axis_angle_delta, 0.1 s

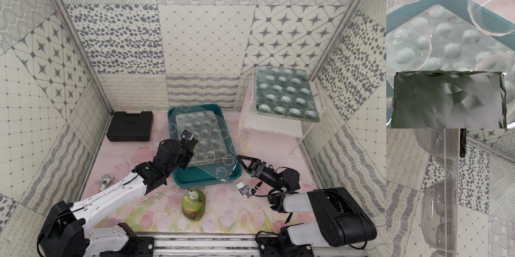R 280 -137 212, 55 82 14, -41 12 90, 4. L 323 83 223, 80 -38 -47, -50 -85 -16, 51. Camera -119 55 884, 64 0 -77, 0 -100 0

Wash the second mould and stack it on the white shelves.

right position: -0.1 0.0 0.3; rotation: 0.14 -0.99 -0.01 1.0; gripper: 0.0
left position: -0.5 -0.1 -1.1; rotation: 0.36 0.93 -0.04 1.8; gripper: 4.7
